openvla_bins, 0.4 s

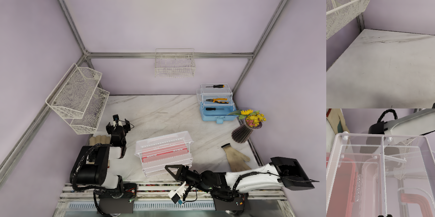R 23 278 625, -92 -29 27, -6 -58 -81, 3. L -300 91 884, -36 -55 76, 93 -20 30, 92. Camera 877, 1 -63 -78

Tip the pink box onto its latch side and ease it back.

129 130 131 137 128 127 0 128 128 128 128 128 128 255
